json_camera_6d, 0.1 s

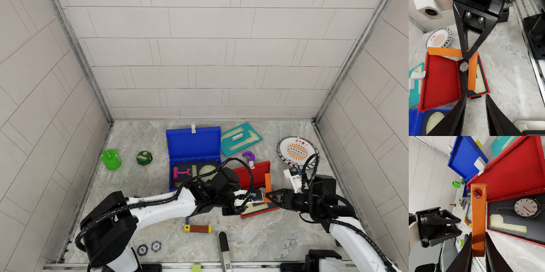R 240 219 799, -79 -3 61, 57 35 75, 18. L 143 234 782, 71 28 65, 2 91 -42, 32. Camera 886, 1 -65 -76
{"right": {"position": [0.240, 0.219, 0.799], "rotation": [0.238, -0.937, 0.256, 0.566, 0.348, 0.747], "gripper": 0.018}, "left": {"position": [0.143, 0.234, 0.782], "rotation": [0.708, -0.307, -0.636, 0.021, 0.909, -0.416], "gripper": 0.032}}

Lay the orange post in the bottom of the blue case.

{"right": {"position": [0.227, 0.222, 0.805], "rotation": [0.209, -0.939, 0.273, 0.519, 0.343, 0.783], "gripper": 0.011}, "left": {"position": [0.143, 0.234, 0.782], "rotation": [0.708, -0.307, -0.636, 0.021, 0.909, -0.416], "gripper": 0.032}}
